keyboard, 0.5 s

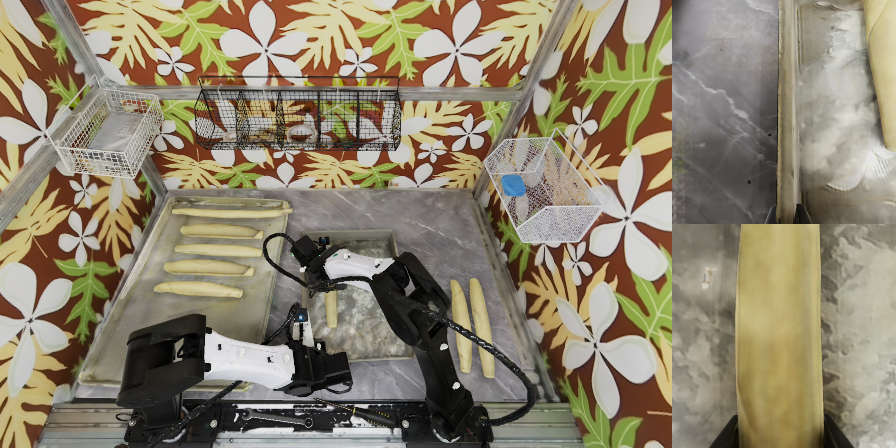R -15 862 478, 8 92 39, 99 -11 6, 38. L -78 851 297, -7 73 68, 100 1 9, 10. Camera 881, 0 78 63, 100 0 0

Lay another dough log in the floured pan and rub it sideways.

R> d56 r16 w2 i1 j1 x38 L> f3 s1 x10
